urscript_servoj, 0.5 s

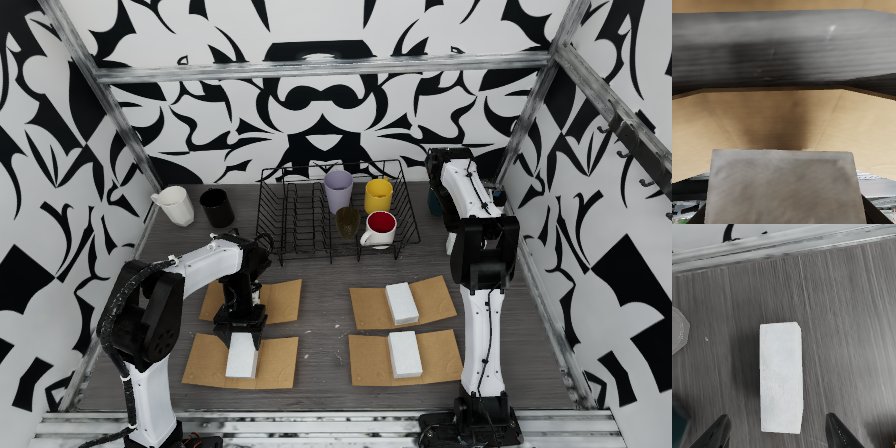R joints -3 137 130 -84 30 99, 454 -415 121, -5 -50 -87, -98 19 -5, 56. L joints -26 117 79 -81 10 -15, 212 167 56, -52 6 -85, -14 -99 1, 58. Camera -101 -44 868, 62 -3 -78, -9 -100 -3
servoj([-0.0508, 2.3893, 2.2606, -1.4712, 0.5243, 1.7197]) # right
rq_move(104) # right
servoj([-0.4528, 2.0353, 1.3775, -1.4199, 0.1751, -0.2599]) # left
rq_move(101) # left

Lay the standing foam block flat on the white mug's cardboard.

servoj([-0.4493, 2.0418, 1.3770, -1.4400, 0.1705, -0.2581]) # left
rq_move(114) # left
